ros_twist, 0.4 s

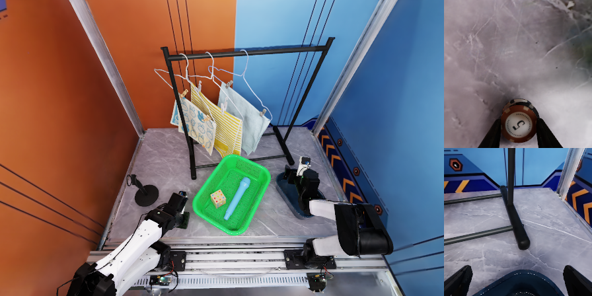R 378 -323 108, 94 -14 -32, -15 -99 1, 93. L 169 239 22, 36 -6 -93, -18 -98 0, 38. Camera -129 54 877, 64 -1 -77, -1 -100 0

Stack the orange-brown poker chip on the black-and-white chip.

right_twist: {linear: {x: 0.000, y: 0.000, z: 0.000}, angular: {x: 0.00, y: 0.00, z: 0.00}}
right_gripper: {position: 0.093}
left_twist: {linear: {x: -0.004, y: 0.000, z: -0.006}, angular: {x: 0.02, y: 0.04, z: 0.01}}
left_gripper: {position: 0.033}
